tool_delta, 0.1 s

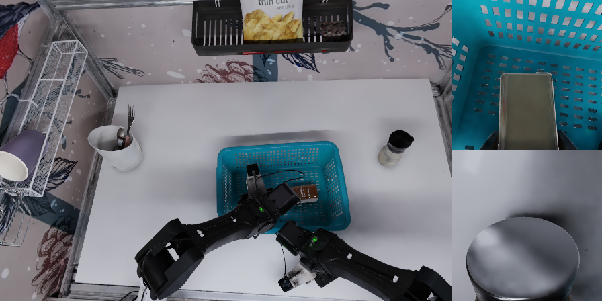R 156 1029 153, 19 98 5, -47 5 88, 43. L -10 1017 355, -10 78 62, 98 -2 18, 43. Camera 1057, -9 89 44, 99 10 0

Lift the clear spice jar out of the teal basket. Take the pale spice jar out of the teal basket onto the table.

R497507466495501501457 L517497477501499501457
